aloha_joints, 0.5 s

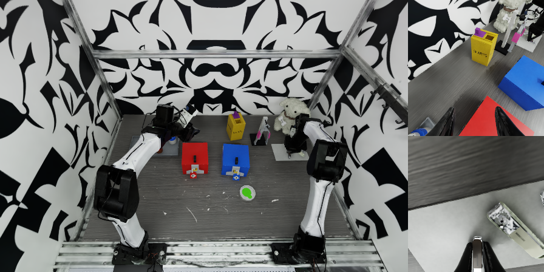R joints -12 137 114 -62 0 0, 477 -406 16, 9 -2 -100, -21 -98 0, 11. L joints -13 100 81 -17 29 20, 460 107 221, 55 -65 -53, -76 -65 0, 46. Camera -128 72 892, 63 -1 -78, -1 -100 1
[-0.232, 1.743, 1.421, -0.293, 0.510, 0.344, 0.51, -0.212, 2.389, 1.989, -1.087, -0.005, 0.007, 0.12]

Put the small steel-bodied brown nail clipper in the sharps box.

[-0.232, 1.743, 1.421, -0.293, 0.510, 0.344, 0.51, -0.221, 2.282, 2.015, -1.232, -0.003, -0.008, 0.06]
